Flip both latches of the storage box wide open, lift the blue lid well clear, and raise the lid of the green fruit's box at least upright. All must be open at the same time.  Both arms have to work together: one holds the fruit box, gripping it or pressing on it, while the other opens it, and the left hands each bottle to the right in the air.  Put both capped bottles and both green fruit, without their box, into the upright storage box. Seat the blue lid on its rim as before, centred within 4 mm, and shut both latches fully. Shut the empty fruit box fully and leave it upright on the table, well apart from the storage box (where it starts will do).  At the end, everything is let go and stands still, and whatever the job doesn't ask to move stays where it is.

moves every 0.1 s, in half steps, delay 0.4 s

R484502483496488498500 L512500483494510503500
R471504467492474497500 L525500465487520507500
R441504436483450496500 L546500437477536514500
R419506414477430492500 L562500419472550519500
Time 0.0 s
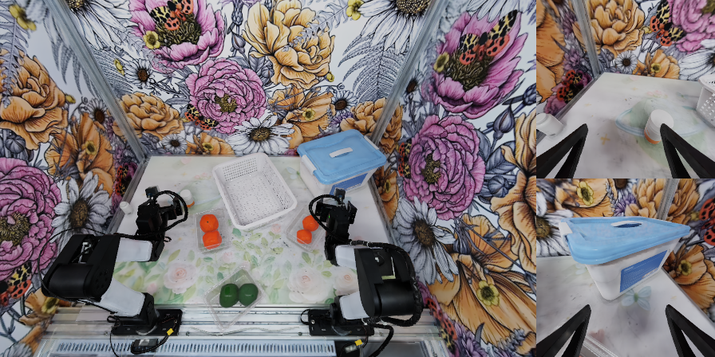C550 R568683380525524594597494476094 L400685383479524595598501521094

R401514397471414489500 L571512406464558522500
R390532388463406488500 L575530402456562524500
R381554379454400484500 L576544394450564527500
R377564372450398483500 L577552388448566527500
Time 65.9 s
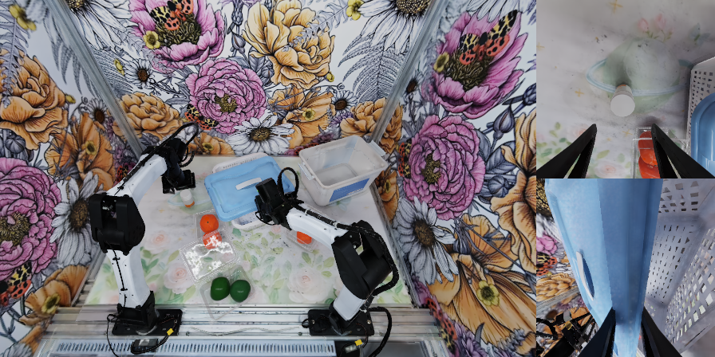C550 R494685377467573560531569435030 L417685392494598520596500527071

R503516512502508498490
R503510508502506498490
R500506502
R500506496
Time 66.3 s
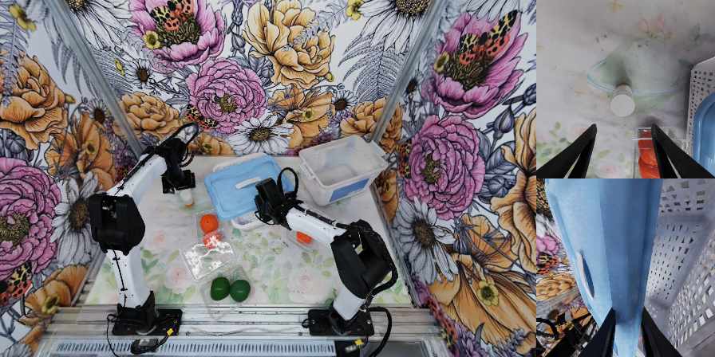C550 R494686378468572562531570435030 L417685392494598520596500527071

R500504496
R500504496
R500504496
R500504496
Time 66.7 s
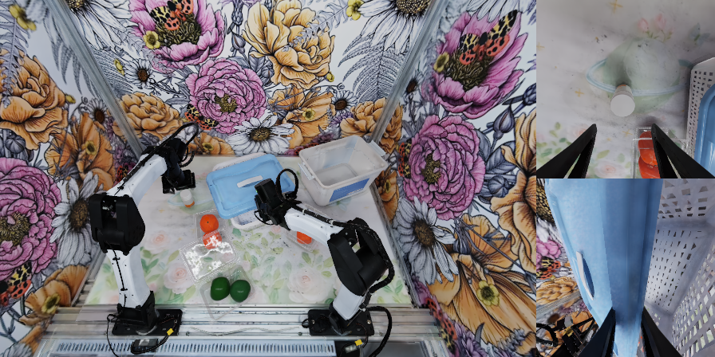C550 R495686379470571564530571436030 L417685392494598520596500527071

R500504496
R500504496
R500504496
R500504496
R500502498498498498514 L496522504
R502500498498498498505 L493546509
R502498500 L493560511
R502496502 L491568509
R500496502498498498530 L491564513
R500496502498498498530 L489558515
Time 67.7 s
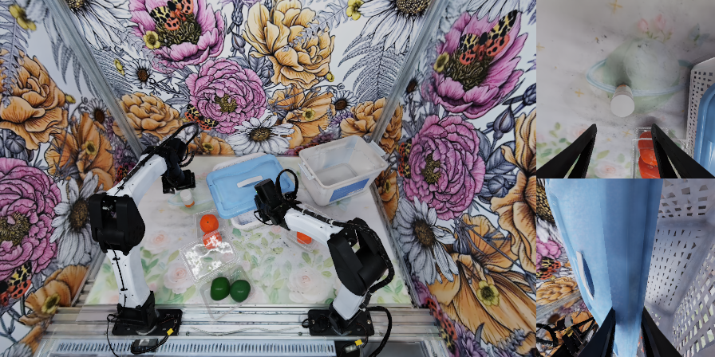C550 R495687379470571564529571435034 L417685392494598520596500527071

R502486500498498498516 L489550515
R504474496 L491546513
R507462491 L493534509
R509450485 L492522505
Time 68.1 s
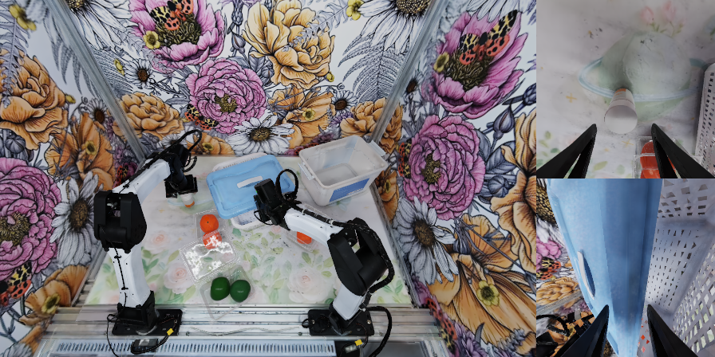C550 R494686379470571564529571435056 L417694393494598519596501526071

R514444475 L492516501
R517440468 L492514499
R515450472 L492514497
R515462472 L491514495496498500461
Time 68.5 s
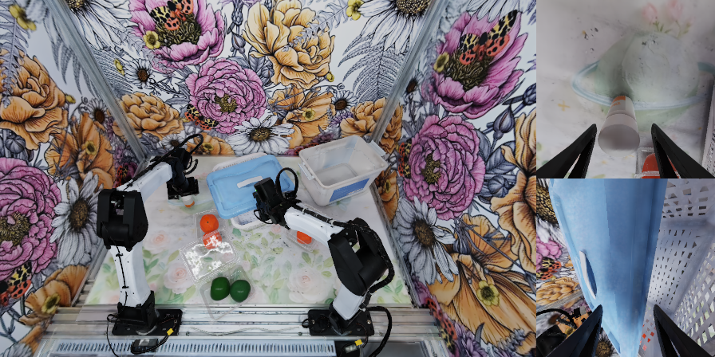C550 R495685379471572563529570435064 L416699395494598520596500527071

R517474472 L493514495496498500461
R517478472 L498510496498500500479
R517478472 L500510496498500500492
R519482472 L500510496498500500492
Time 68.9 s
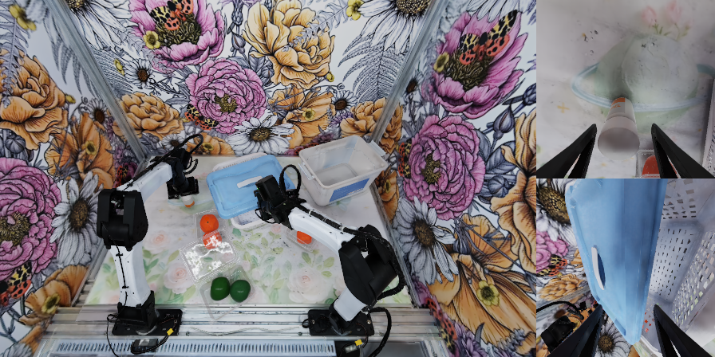C550 R496678376469571564529571436064 L416699395494598521596500527053

R521488472 L500508496498500500492
R523492472496500496500 L500508496
R522494476496500496500 L500508496
R518496480 L500508496
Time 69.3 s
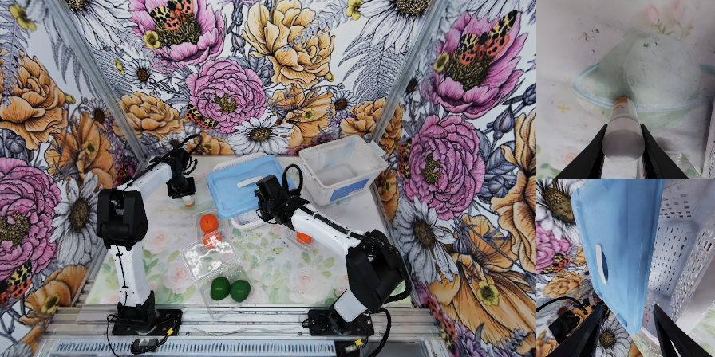C550 R496675374469570564529571436064 L416699395494598520596500527041

R514498482497500494500 L500508496
R515500484497500494500 L500508496
R515500486 L500508496
R517500488 L500508496
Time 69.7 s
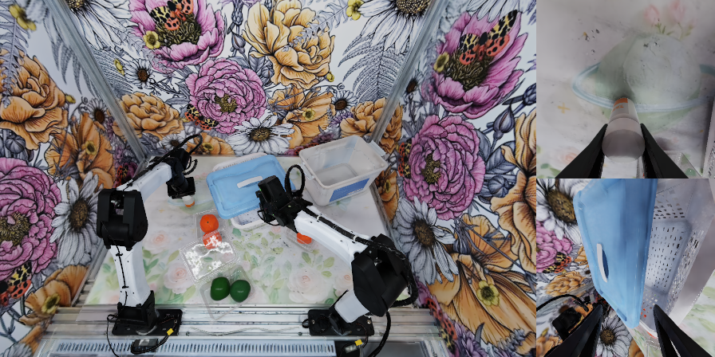C550 R497674372468570564528571436064 L416699395494598520596500527041

R517498488 L500508496
R515498490 L500508496
R510498495 L500508496
R506502497 L500508496
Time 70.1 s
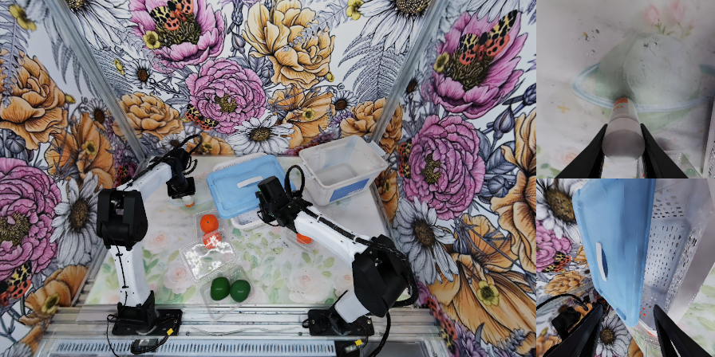C550 R497674371468570563529571436064 L416699395494598520596500527041

R504504500 L500508496
L500508496
L500508496
L500508496
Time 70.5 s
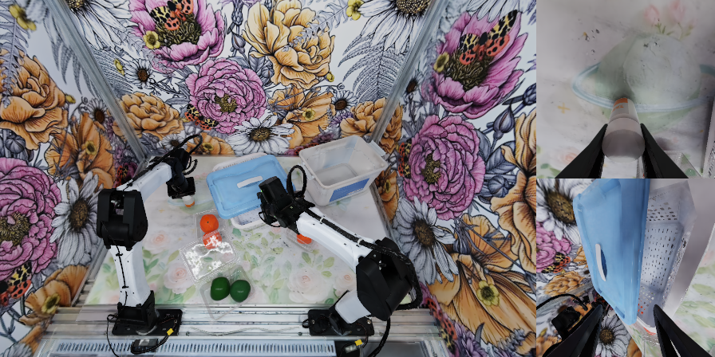C550 R499673370469571563529570435064 L416699395494598520596500527041

L500508496
R500498504500498500511 L500488496
R503496506500498500511 L500468496
R507488511500496500506 L502436496500500500490
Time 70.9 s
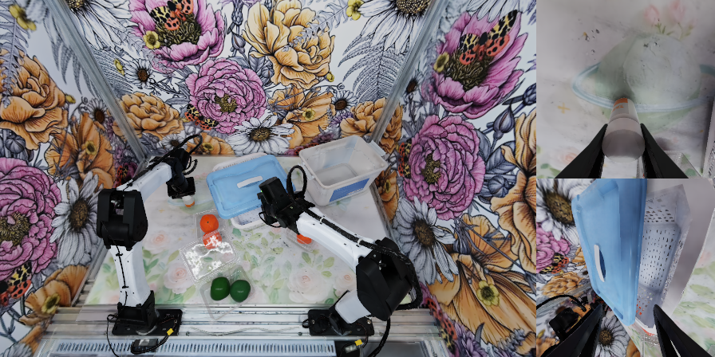C550 R499674370470572563530570435064 L416699395494598520596500527041

R510482517500492498500 L504404498504498500490
R515470527502488498500 L519358504528496499490
R513458533504484498500 L534324503546494499490
R514450537504480498500 L560300498564490494490
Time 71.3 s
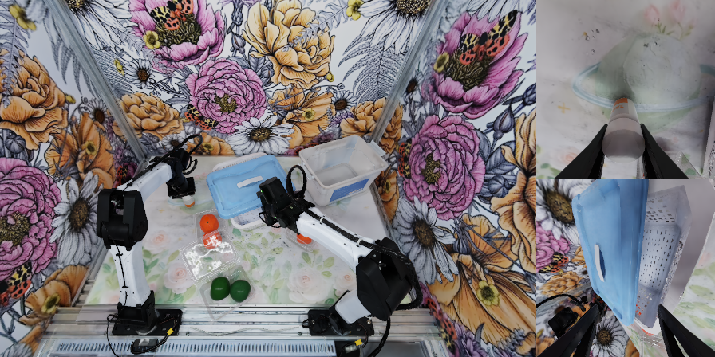C550 R499674370470572563531570435074 L416699394494598518596501527041

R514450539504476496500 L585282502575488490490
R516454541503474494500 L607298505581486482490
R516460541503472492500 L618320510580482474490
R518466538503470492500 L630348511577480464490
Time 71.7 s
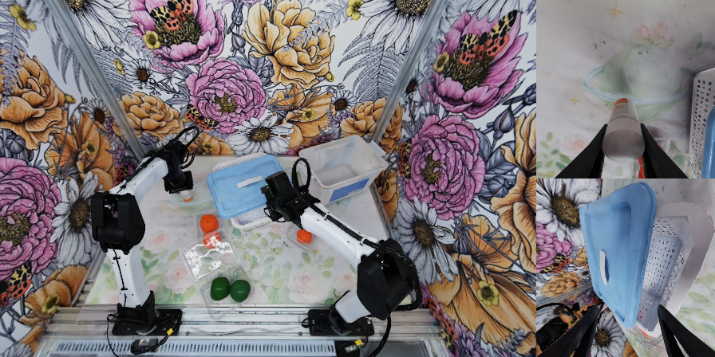C550 R504669374470571563535570438074 L418682395494595530596497528040

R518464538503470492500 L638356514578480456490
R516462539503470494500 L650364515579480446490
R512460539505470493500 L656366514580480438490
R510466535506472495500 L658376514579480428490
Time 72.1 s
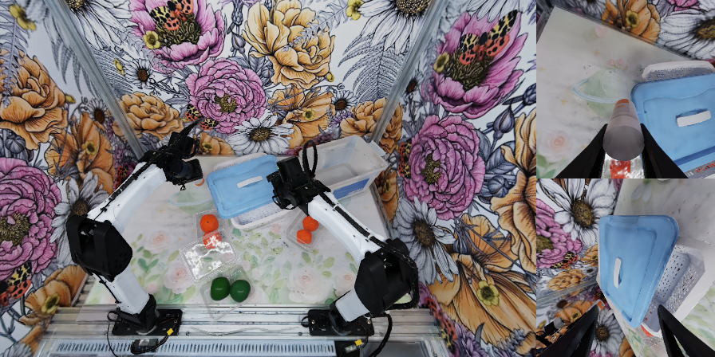C550 R509661380467570564542571444074 L435661393500582557595482526040

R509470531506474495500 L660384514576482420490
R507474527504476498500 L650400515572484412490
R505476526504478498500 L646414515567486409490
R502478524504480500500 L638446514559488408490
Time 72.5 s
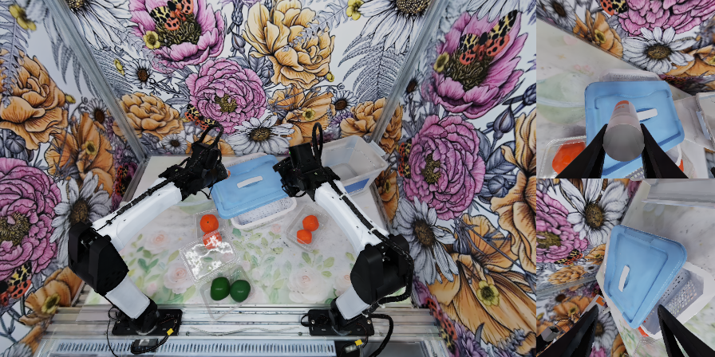C550 R514654387465569563551571451074 L460655393512563577588458521040

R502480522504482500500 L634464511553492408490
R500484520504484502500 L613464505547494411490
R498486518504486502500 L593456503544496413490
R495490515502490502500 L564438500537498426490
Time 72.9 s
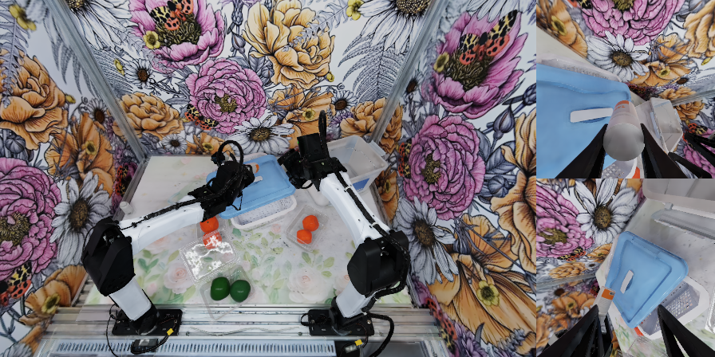C550 R517650391462568562558570458074 L485654393525536590570429509040

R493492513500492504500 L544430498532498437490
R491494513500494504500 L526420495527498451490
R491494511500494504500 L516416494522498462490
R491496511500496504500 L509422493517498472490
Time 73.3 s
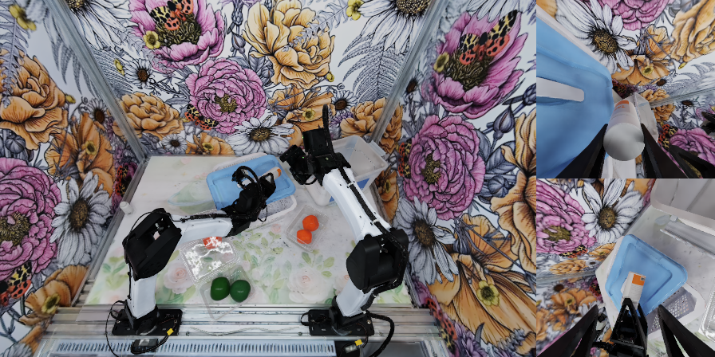C550 R519648393460568562561570463074 L504665394532515594546411499040

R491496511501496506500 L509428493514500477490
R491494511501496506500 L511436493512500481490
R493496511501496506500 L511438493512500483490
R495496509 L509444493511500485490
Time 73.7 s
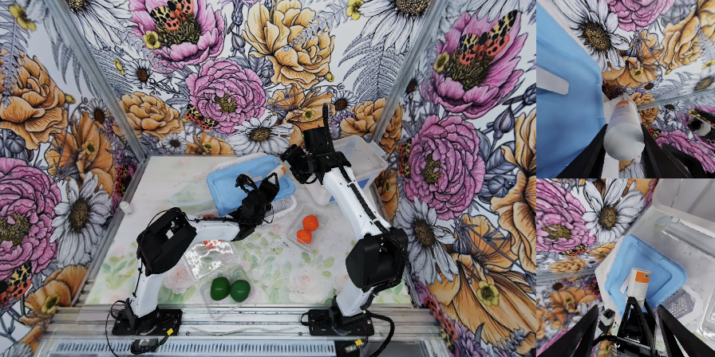C550 R519647393460568561562570464074 L507664394532503595532405493040

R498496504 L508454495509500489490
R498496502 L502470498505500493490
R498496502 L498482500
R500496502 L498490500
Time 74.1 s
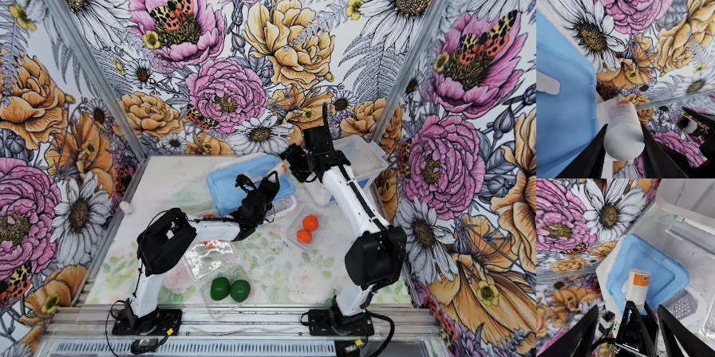C550 R518647394457567560561570465074 L508660394532499595527404490040

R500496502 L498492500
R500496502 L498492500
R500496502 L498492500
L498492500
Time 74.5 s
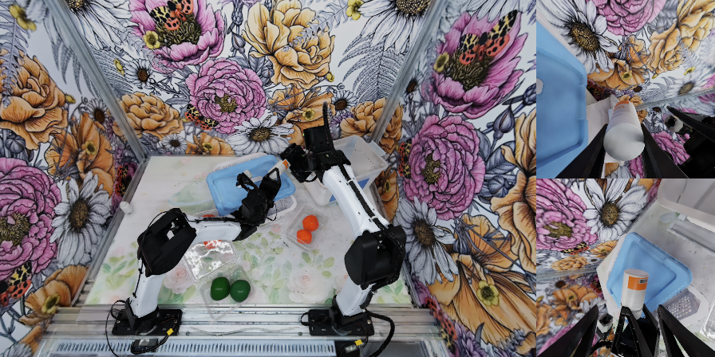C550 R518647394456567560561571465074 L509656394532495595524404487040

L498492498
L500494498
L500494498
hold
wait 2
